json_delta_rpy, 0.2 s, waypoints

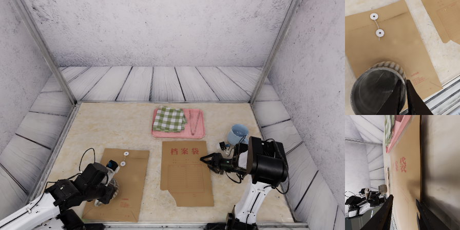R 309 -227 27, 36 84 -40, -4 -42 -91, 39. L 154 180 79, 39 -30 -87, -45 -89 11, 8. Camera -149 -67 880, 67 0 -74, 0 -100 0

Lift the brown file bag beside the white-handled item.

{"right": {"grip": 0.40}, "left": {"position": {"x": 0.4, "y": 0.3, "z": -0.2}, "rotation": {"roll": 0.0, "pitch": 0.1, "yaw": 0.2}, "grip": 0.00}}
